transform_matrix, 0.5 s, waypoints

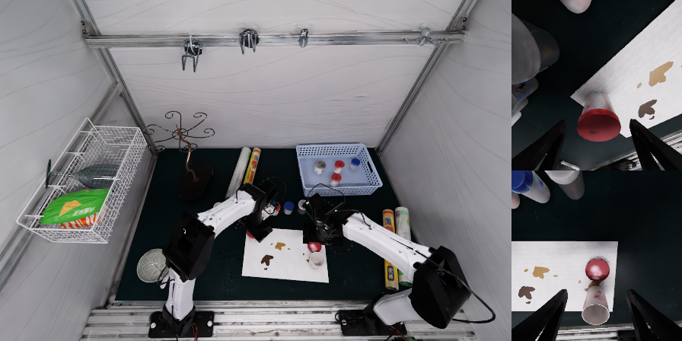R 248 -159 86, 18 -1 -98, -9 -100 0, 78. L 292 73 61, -1 0 -100, -75 -66 1, 87. Camera -83 62 905, 62 0 -78, -1 -100 -1
right matrix: 0.979 -0.094 0.181 0.248 -0.093 -0.996 -0.014 -0.159 0.182 -0.003 -0.983 0.086; gripper: 0.078
left matrix: 0.663 -0.748 -0.009 0.292 -0.748 -0.663 0.001 0.073 -0.006 0.006 -1.000 0.061; gripper: 0.087

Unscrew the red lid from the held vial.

right matrix: 0.980 -0.098 0.173 0.247 -0.097 -0.995 -0.018 -0.159 0.174 0.001 -0.985 0.086; gripper: 0.080
left matrix: 0.665 -0.747 -0.004 0.291 -0.747 -0.665 -0.001 0.074 -0.002 0.003 -1.000 0.061; gripper: 0.047
